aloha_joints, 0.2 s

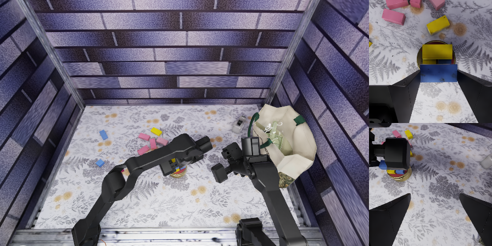R joints 5 55 49 -48 -16 -19, 249 -235 173, 54 33 -78, 50 -87 -2, 82. L joints -59 131 121 -80 -20 -86, 282 -45 99, 29 17 -94, 46 -89 -2, 56. Camera -129 -65 888, 64 0 -77, -1 -100 0
[-1.023, 2.280, 2.117, -1.403, -0.346, -1.494, 0.65, 0.092, 0.955, 0.856, -0.840, -0.277, -0.334, 0.95]

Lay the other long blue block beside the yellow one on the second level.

[-1.019, 2.275, 2.094, -1.376, -0.342, -1.492, 0.58, 0.092, 0.955, 0.856, -0.840, -0.277, -0.334, 0.95]
